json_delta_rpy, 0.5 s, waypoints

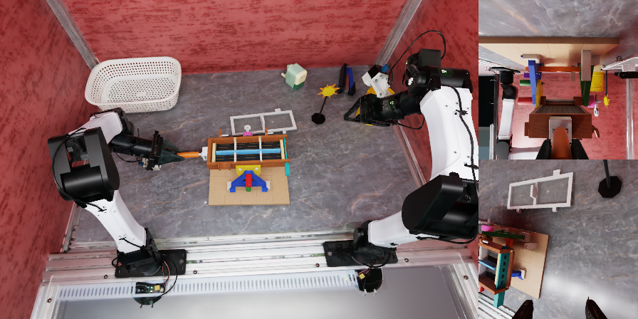R 310 -285 240, 37 45 -81, 12 -89 -44, 39. L 291 214 121, -3 -90 -44, 100 -4 1, 15. Camera -133 34 831, 49 0 -87, -5 -100 -2

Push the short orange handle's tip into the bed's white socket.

{"right": {"position": {"x": -0.7, "y": 0.8, "z": -0.2}, "rotation": {"roll": 0.1, "pitch": 0.3, "yaw": -0.2}, "grip": 0.45}, "left": {"position": {"x": -0.7, "y": -16.0, "z": 2.0}, "rotation": {"roll": 0.1, "pitch": -0.7, "yaw": -0.1}, "grip": 0.00}}
